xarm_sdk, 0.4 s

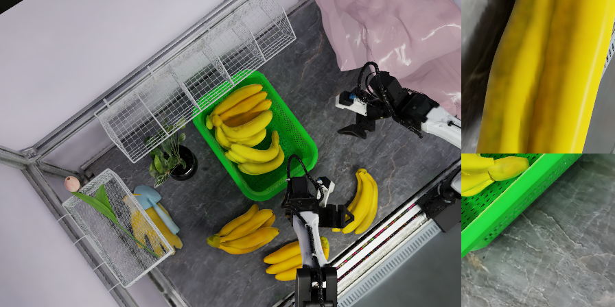R 383 -156 159, 41 57 -71, 67 -72 -19, 91. L 155 30 79, -54 -57 -62, -40 -48 78, 83. Camera 336 292 1587, 12 -9 -99, -62 -78 0
right.set_servo_cartesian([382.5, -155.8, 158.9, -164.9, -42.8, 32.8])
right.set_gripper_position(850)
left.set_servo_cartesian([155.4, 29.7, 78.6, 128.5, 1.8, -42.3])
left.set_gripper_position(774)

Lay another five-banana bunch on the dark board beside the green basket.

right.set_servo_cartesian([401.8, -88.4, 163.2, -180.2, -43.1, 58.0])
left.set_servo_cartesian([181.9, 62.2, 103.7, 149.1, -5.3, -39.6])
left.set_gripper_position(786)
